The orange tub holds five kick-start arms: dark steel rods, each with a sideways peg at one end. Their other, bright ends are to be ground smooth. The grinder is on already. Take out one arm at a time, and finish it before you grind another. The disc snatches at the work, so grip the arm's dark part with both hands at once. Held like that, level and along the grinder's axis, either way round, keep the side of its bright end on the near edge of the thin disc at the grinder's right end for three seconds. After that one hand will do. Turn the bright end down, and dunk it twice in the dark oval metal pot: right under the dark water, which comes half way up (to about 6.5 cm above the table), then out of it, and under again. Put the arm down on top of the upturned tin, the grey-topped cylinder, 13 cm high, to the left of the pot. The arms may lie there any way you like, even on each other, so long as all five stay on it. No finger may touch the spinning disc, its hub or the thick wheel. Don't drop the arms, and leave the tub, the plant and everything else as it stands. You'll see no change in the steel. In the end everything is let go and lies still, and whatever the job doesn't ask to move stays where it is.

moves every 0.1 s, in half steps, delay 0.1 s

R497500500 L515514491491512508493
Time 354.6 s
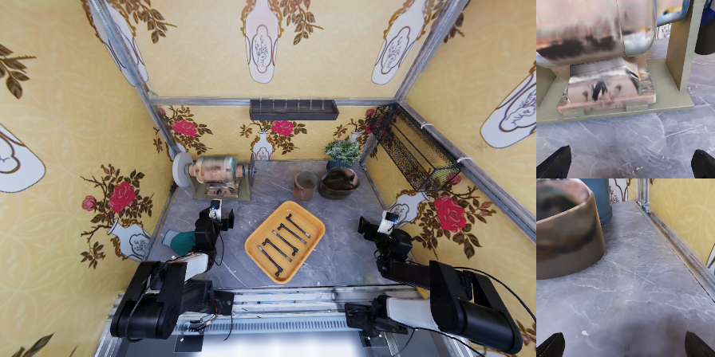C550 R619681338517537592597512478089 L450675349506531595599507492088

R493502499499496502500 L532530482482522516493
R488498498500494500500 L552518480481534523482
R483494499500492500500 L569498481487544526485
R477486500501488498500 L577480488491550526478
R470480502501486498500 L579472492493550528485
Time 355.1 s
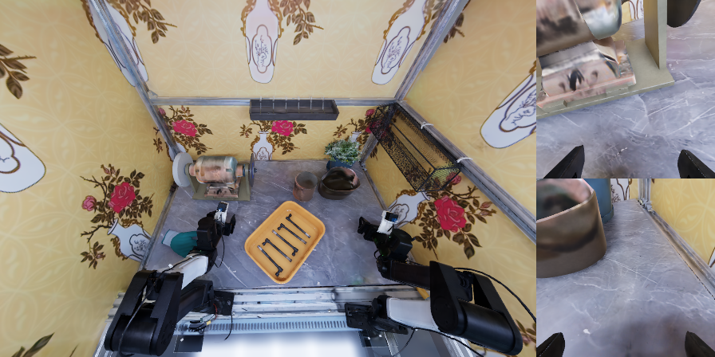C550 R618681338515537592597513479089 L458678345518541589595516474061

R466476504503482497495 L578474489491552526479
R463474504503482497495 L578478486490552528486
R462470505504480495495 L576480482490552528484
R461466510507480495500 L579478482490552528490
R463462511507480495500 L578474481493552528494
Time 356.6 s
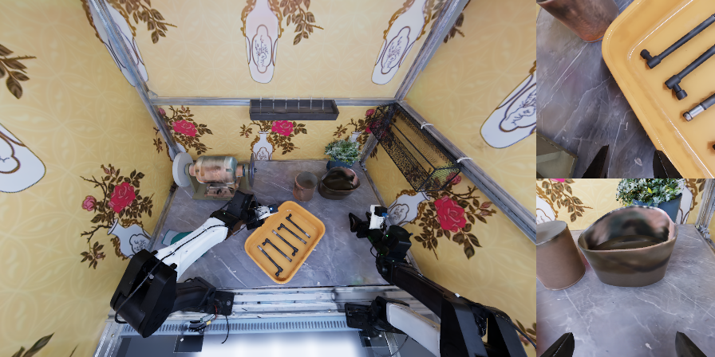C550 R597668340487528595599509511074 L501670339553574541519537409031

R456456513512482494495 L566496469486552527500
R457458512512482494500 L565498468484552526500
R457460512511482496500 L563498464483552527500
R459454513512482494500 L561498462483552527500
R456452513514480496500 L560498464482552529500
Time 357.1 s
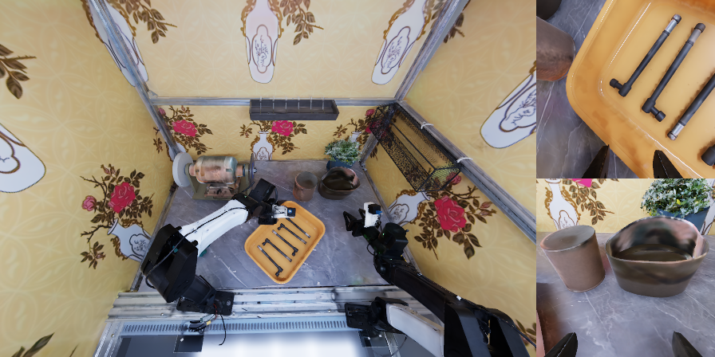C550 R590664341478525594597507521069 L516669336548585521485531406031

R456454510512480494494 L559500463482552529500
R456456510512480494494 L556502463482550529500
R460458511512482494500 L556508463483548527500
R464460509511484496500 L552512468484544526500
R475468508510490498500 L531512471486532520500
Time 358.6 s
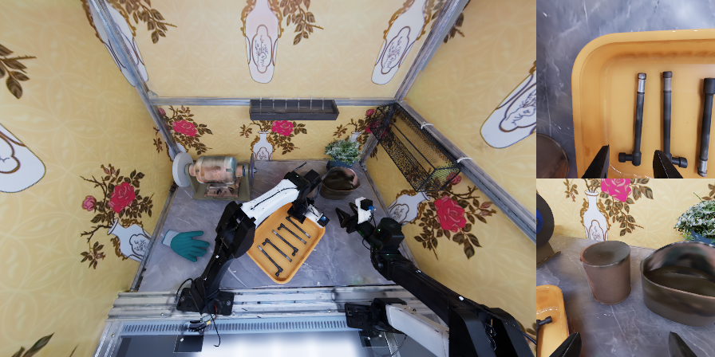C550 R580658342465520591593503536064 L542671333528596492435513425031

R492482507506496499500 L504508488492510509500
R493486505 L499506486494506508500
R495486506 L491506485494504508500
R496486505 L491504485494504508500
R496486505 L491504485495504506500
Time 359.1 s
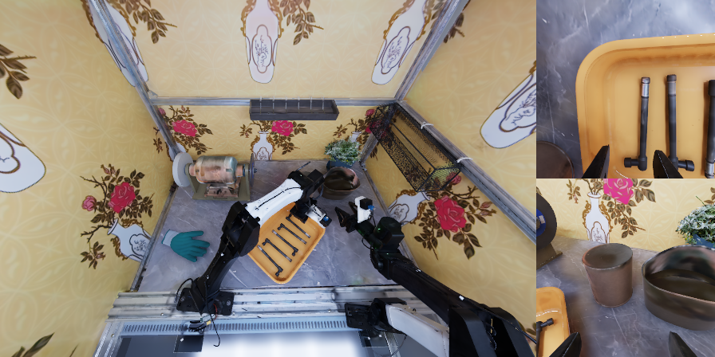C550 R579657343464519591593502537064 L543672333527596491433512427031

R497490503 L493504487495504506500
R499492502 L495504491496502505500
R497496500 L498504493
L498504496
L498502499
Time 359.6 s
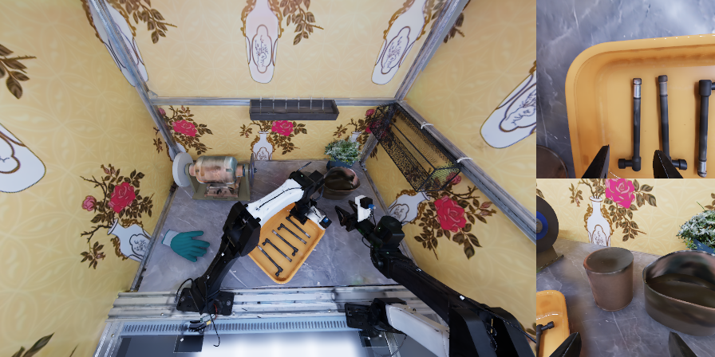C550 R578655343463518591593501538064 L542672332524596488432508428031

hold
hold
hold
hold
hold
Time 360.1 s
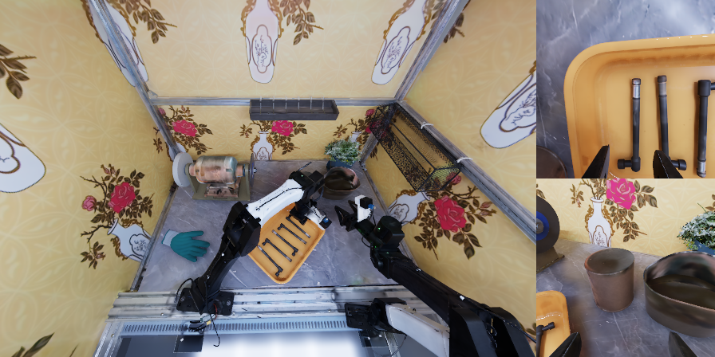C550 R578655343463518591593501538064 L542672332524596488432508428031

hold
hold
hold
hold
hold
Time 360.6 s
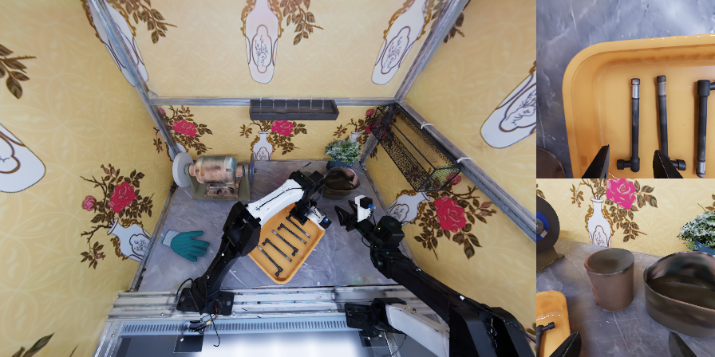C550 R578655343463518591593501538064 L542673332524596488432508428031

hold
hold
L502496501
hold
hold
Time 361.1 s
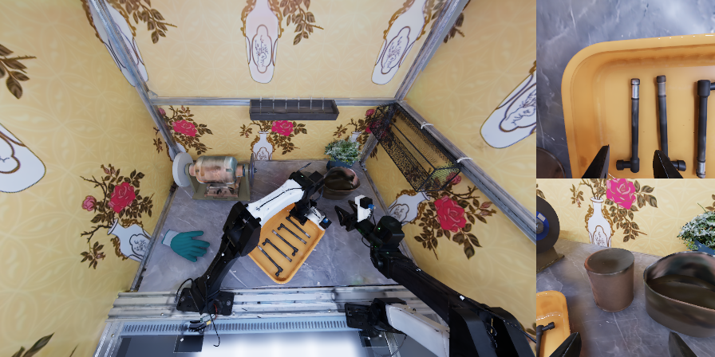C550 R578655343463518591593501538064 L542673332524596488432508428031

L502496501
L502496501
L502496501
hold
L502496501
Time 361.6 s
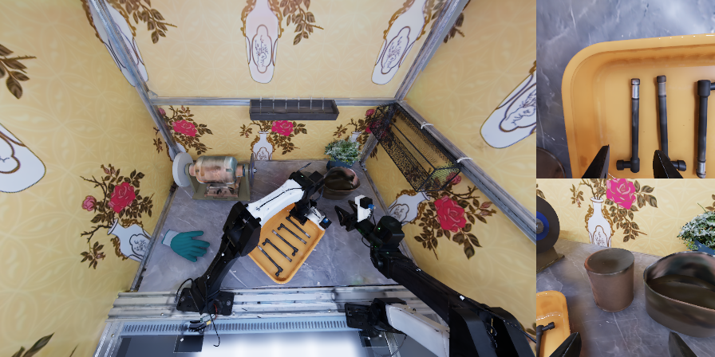C550 R578655343463518591593501538064 L542673332524596488432508428031

L502496501
L502496501
hold
hold
hold
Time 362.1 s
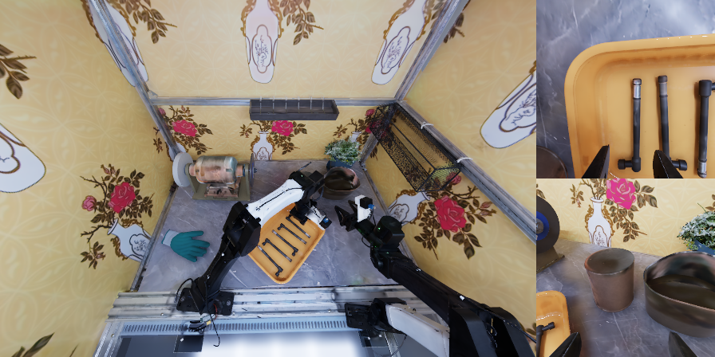C550 R578655343463518591593501538064 L542672332524596488432509428031

hold
hold
L511514506504502495500
L521528515508502491500
L518558509503504493500
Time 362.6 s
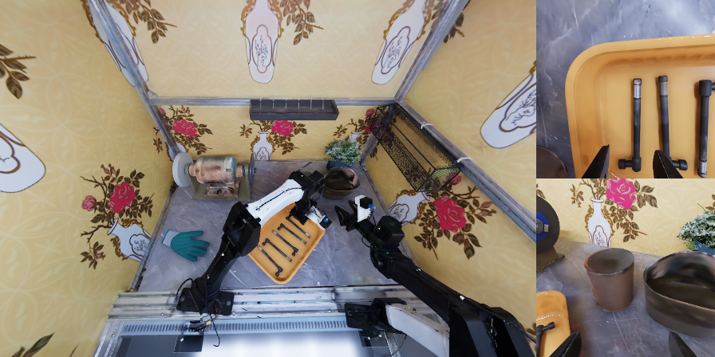C550 R578655343463518591593501538064 L543673332525596489432510428031

L510576500501504496500
L507572495500504497500
L507564495500504497500
L508550496
L508548496500502497500
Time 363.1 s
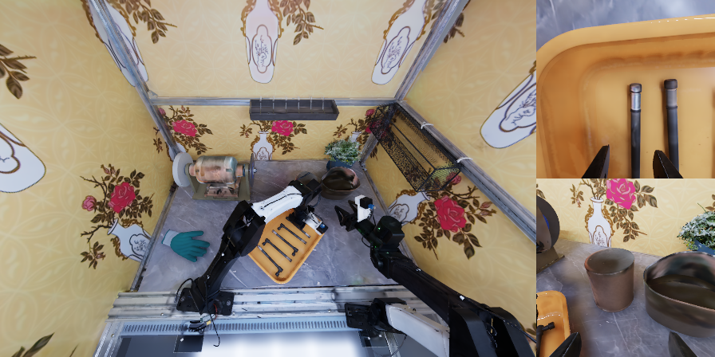C550 R578655343463518591593501538064 L543686332525596488431509428031

L505544494
L505538494
L501538493
L498538490
L498538490
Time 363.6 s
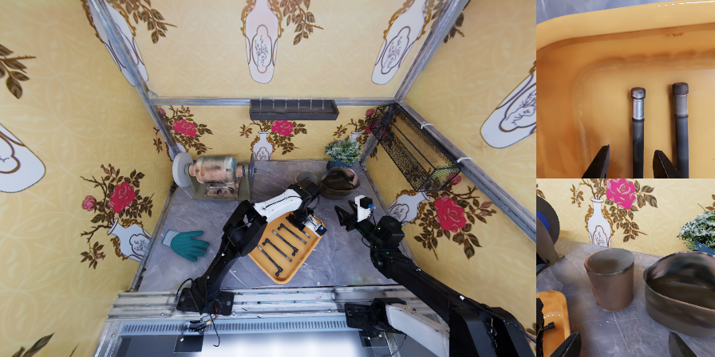C550 R578655343463518591593501538064 L543690332525596489431510428031

L498538490496502502500
L498538490
L498536490
L496534489495502503500
L496530489495502503500
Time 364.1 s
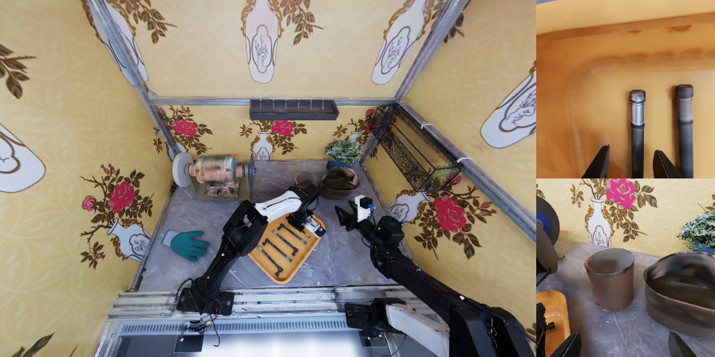C550 R578655343463518591593501538064 L543693332526596489431510428031

L496528489495502503500
L498524490
L498524490
L498522490
L498516490
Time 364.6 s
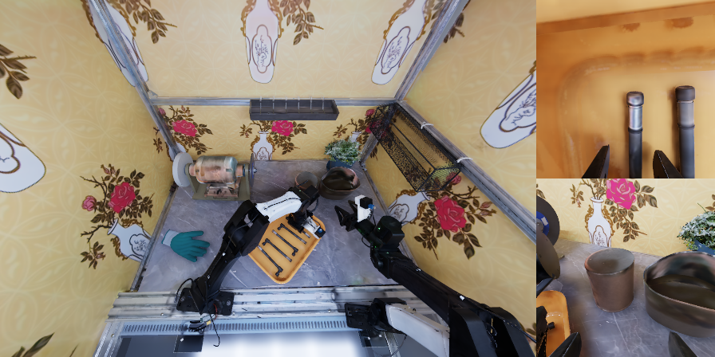C550 R578655343463518591593501538064 L543695332524596488431509428031

L501506493
L503500497
hold
hold
hold
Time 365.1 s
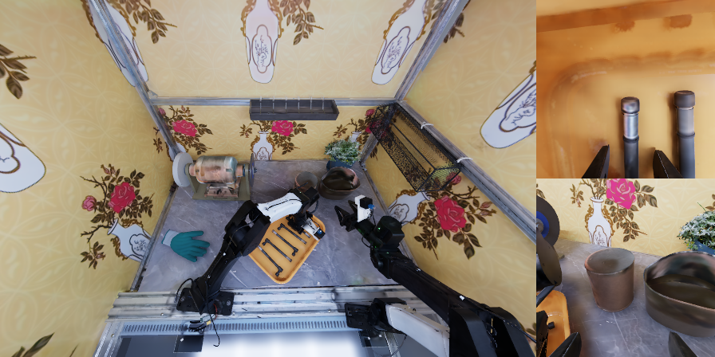C550 R578655343463518591593501538064 L543696331524596487430508429031

hold
hold
hold
hold
hold
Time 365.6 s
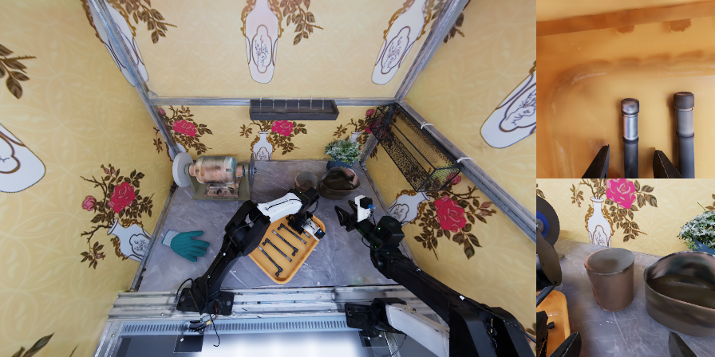C550 R578655343463518591593501538064 L543696331524596487430508429031

hold
hold
hold
hold
hold
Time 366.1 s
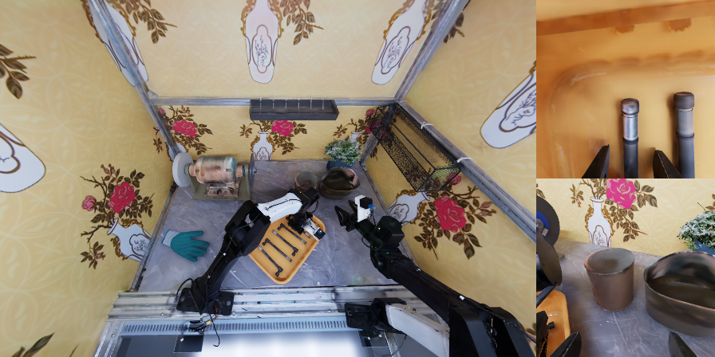C550 R578655343463518591593501538064 L543696331524596487430508429031

hold
hold
hold
hold
hold
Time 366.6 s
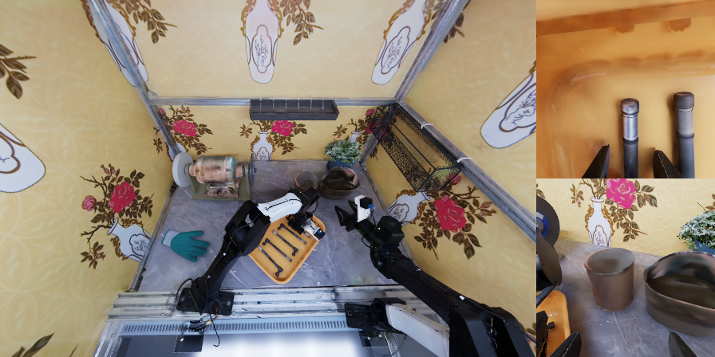C550 R578655343463518591593501538064 L543696331524596487430508429031

hold
hold
hold
hold
hold
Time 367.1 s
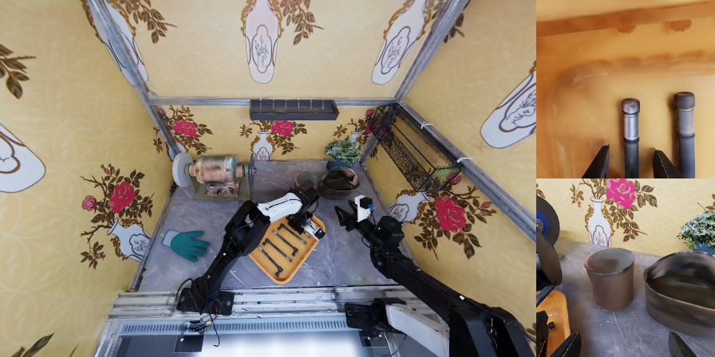C550 R578655343463518591593501538064 L543696331525596487430508429031

hold
hold
hold
hold
hold
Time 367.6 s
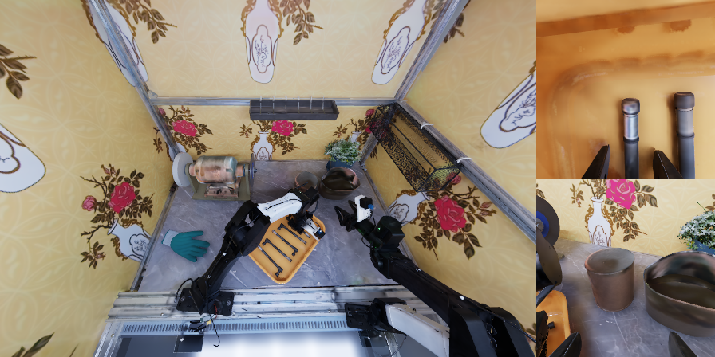C550 R578655343463518591593501538064 L543696331524596487430508429031

hold
hold
hold
hold
hold
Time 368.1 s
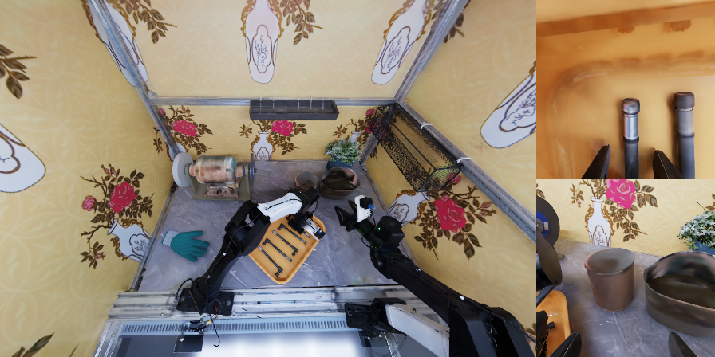C550 R578655343463518591593501538064 L543696331524596487430508429031

hold
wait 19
L500500500500500500470
L500500500500500500470
L500500500500500500490
L500500500500500500491
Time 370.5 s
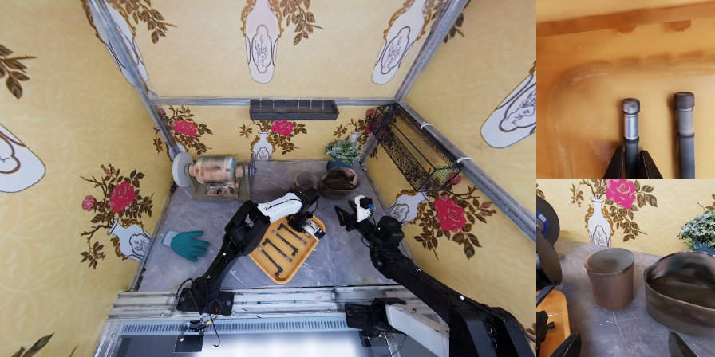C550 R578655343463518591593501538064 L543696331524596487430508429010

L500500500500500500491
L500500500500500500491
L506476499498496496491
L511458499496492492491
L514454499496490492491
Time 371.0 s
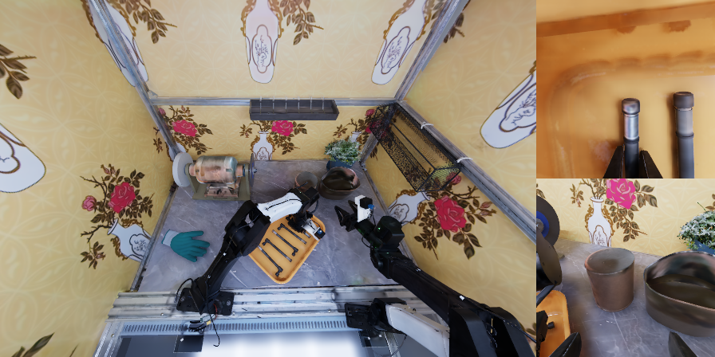C550 R578655343463518591593501538064 L543696331524596486431507428010

L517446501496484486491
L517442504497482482491
L516438505496480479491
L516432508499482476491
L512432510502484478491
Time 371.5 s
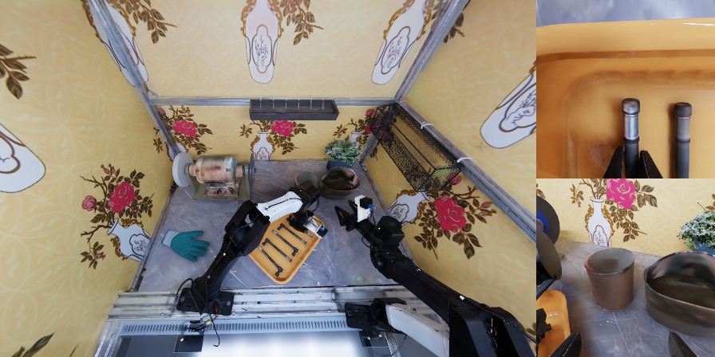C550 R578655343463518591593501538064 L545693330529594484437506423010

L511432512502482476491
L508432512502480476491
L507436511500478474491
L508434512499476473491
L511434514500478474491
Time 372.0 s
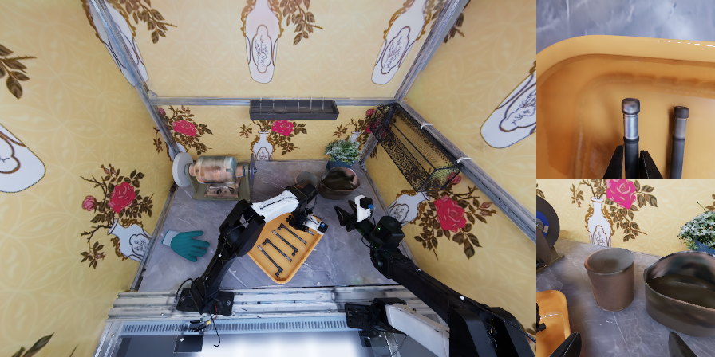C550 R578655343463518591593501538064 L545689330537592485446508416010

L513438513503484477491
L512444510505490481491
L509450508505494484491
L507452508507496485491
L507454508507498485491
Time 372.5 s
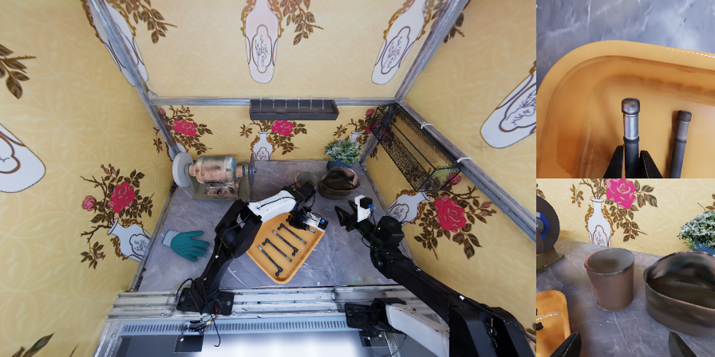C550 R578655343463518591593501538064 L546688331541590486451508413010

L507454508506498487491
L508454509506498487491
L507466508506498489491
L503482505502498494491
hold
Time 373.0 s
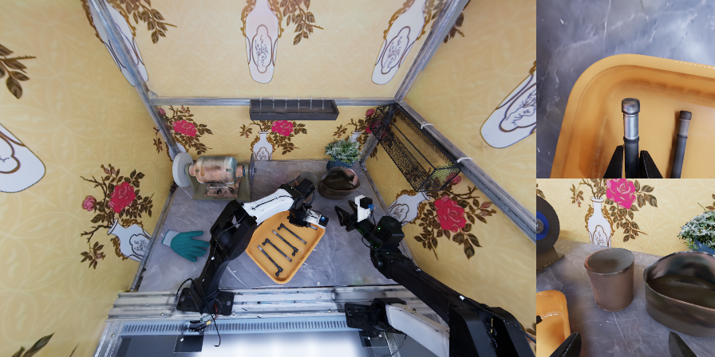C550 R578655343463518591593501538064 L547680332548587489453515413010

L498510499
L498512499
L498512499
L498512499
L498512499
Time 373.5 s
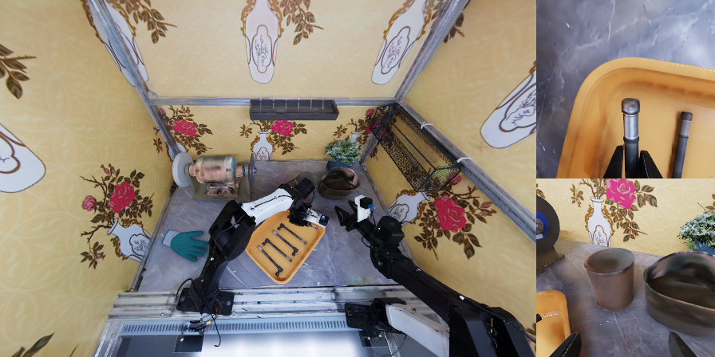C550 R578655343463518591593501538064 L547680332548587489453515413010

L498510499
L498510499
L498510499
L498510499
L498510499
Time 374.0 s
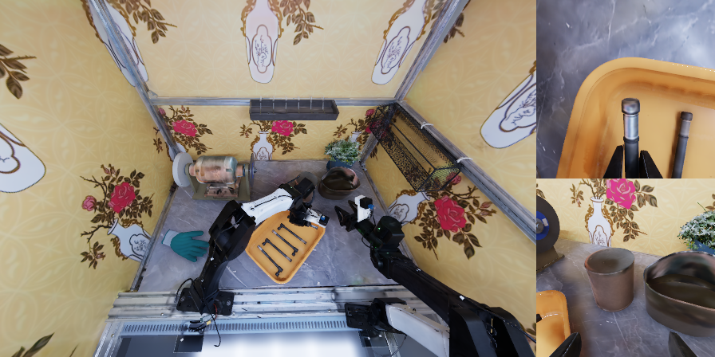C550 R578655343463518591593501538064 L547680332548587489453515413010

L499496502495488493491
L499480502491476482491
L501462506487466471491
L504428514492460460491
L511400527498458452491
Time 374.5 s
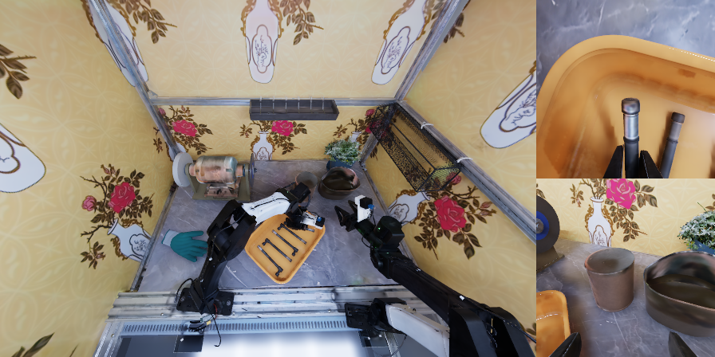C550 R578655343463518591593501538064 L543686330551585487467506406010

L510394532499456448491
L508406535498456449491
L501418537496456451491
L498420537495456452491
L497416539498456452491
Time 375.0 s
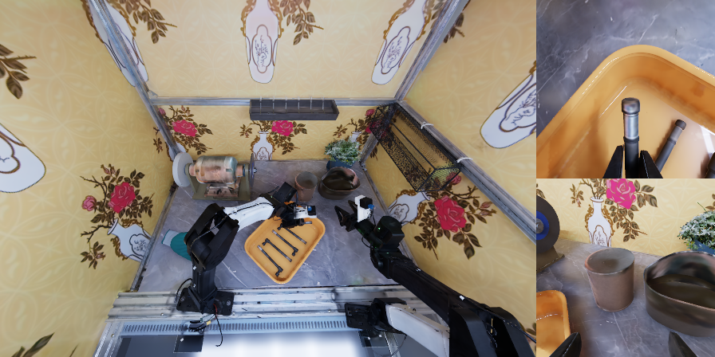C550 R578655343463518591593501538064 L539679333569572500497502400010

L497408542499456450491
L497404542500456449491
R502496501501500498500 L496404543503456448491
R502494501 L492406542503454448491
R497484503511498493500 L490406544503454448491
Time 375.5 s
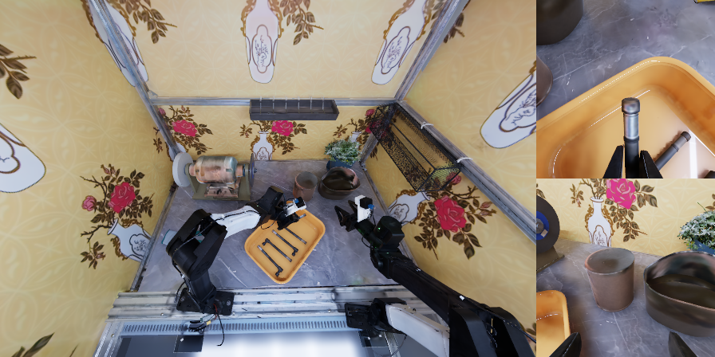C550 R578655343463518591593501538064 L534675336580558515526490404010

R493474505519496490500 L487404548505452450491
R478472508525490485500 L484402551506450451491
R461478510529484480500 L481400555509448451491
R450486511530480476500 L477404554509446451491
R446488510533478472500 L472408554508444449491
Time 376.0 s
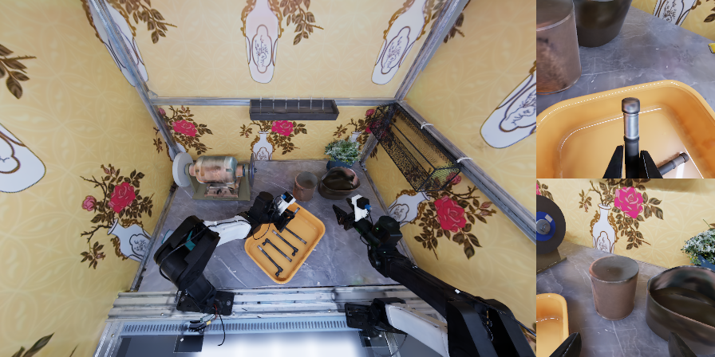C550 R573654344458512590590490543064 L529672340583545533548474416010

R446484510535476472500 L467410553506444451491
R444480511537476471500 L464410553506444451491
R443478513538474472500 L464408553509444451491
R442472515540474473500 L460408553509442451491
R442466517543474473500 L458410548509442451491
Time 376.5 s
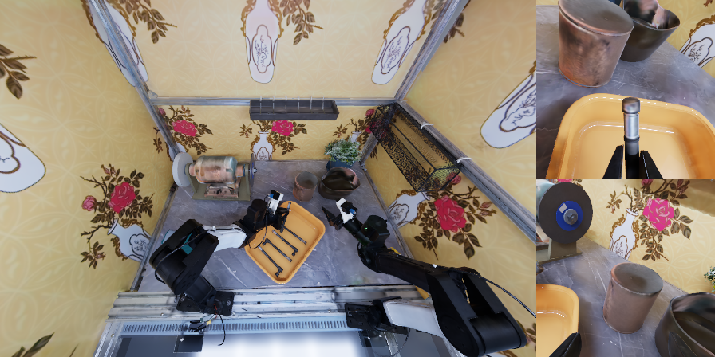C550 R563657346446508584578469554064 L523671344576536554565457437010

R441464516543474473500 L458410546509442451491
R439466515543474473500 L459410544509442451491
R439470515541472474500 L459412541509442451491
R442480517540472473500 L460414537509444451491
R447488521537474473500 L457418534506442451491
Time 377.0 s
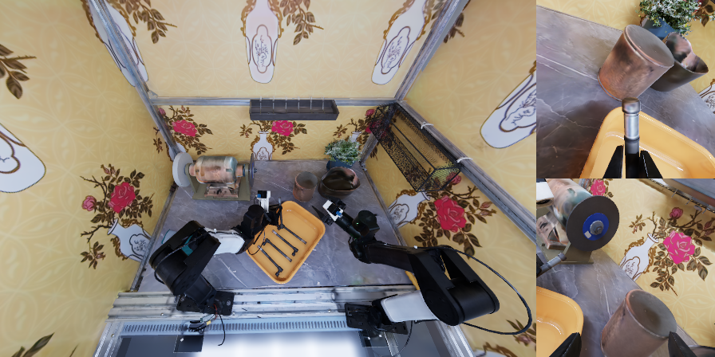C550 R552655349433502574562446557064 L515670350561529574572441463010

R447498524537474473500 L454420535506442451491
R449502525535474472500 L452424533506442451491
R449506525535472472500 L449426531505442453491
R449508525534472474500 L449430528505442453491
R449512525534472474500 L450432527504442454491
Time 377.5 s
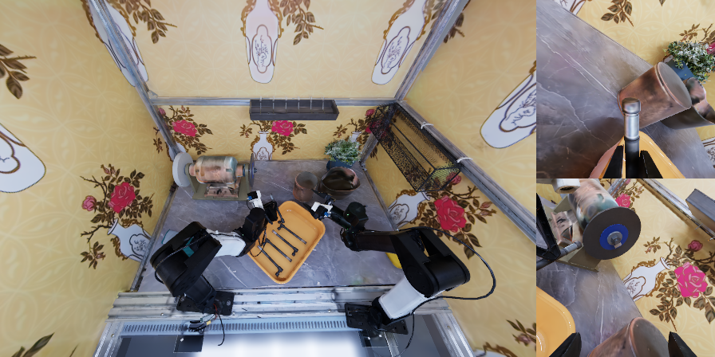C550 R542656354422500563543427553064 L508668354542526587567427490010

R449518525533472472500 L451432525504442454491
R450520524530472473500 L451432525504442454491
R450524524528472471500 L453428529505440453491
R450530524527472470500 L456428532505440453491
R451534522524472470500 L458434530504440454491
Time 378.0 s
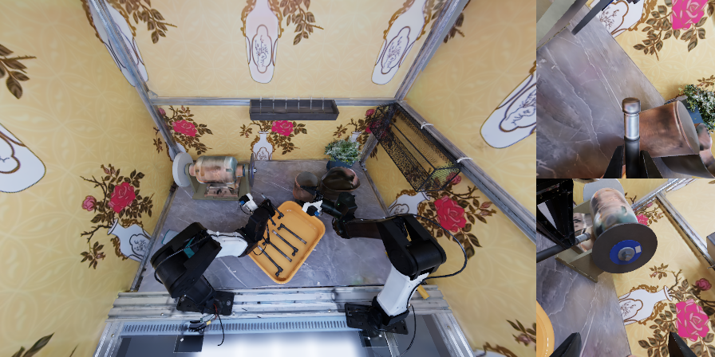C550 R533658360413502550522412542064 L501667357519528594552416514010

R451530525524476473500 L459440528503442456491
R455526527522478476500 L460448527502444460491
R466524519514484483500 L469454519504458470491
R472520516509488486500 L468456520506458471491
R473518514506490489500 L468462520503456471491
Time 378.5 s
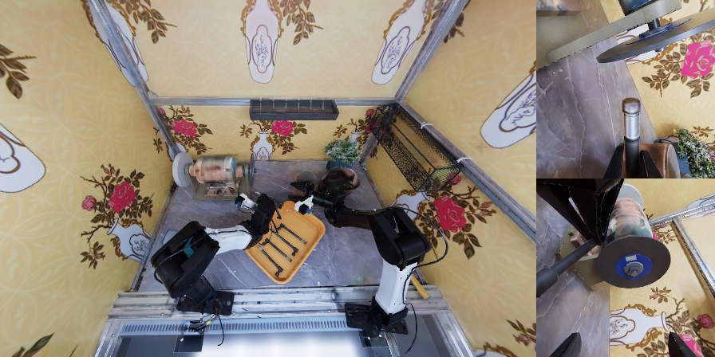C550 R526659365409506540507405530064 L497665361500531595531410530010

R477516512503492493500 L474460520506462477491
R478516508499494494500 L474462520506462477491
R485518503498496496500 L468470518504462480491
R483516505 L466472519504460480491
R487514507 L469470519505466484491
